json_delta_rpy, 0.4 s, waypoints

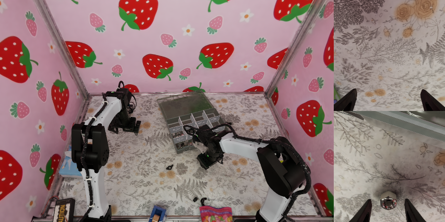R 275 -127 26, 10 7 -99, 54 -84 0, 50. L 402 256 102, 0 0 -100, -12 -99 0, 96. Camera -124 46 900, 64 1 -77, 0 -100 -2

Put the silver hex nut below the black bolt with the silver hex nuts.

{"right": {"position": {"x": -1.1, "y": -1.5, "z": -8.1}, "rotation": {"roll": -0.6, "pitch": 1.1, "yaw": -0.2}, "grip": 0.54}, "left": {"position": {"x": -0.2, "y": 0.0, "z": 0.0}, "rotation": {"roll": 0.0, "pitch": 0.1, "yaw": 0.0}}}
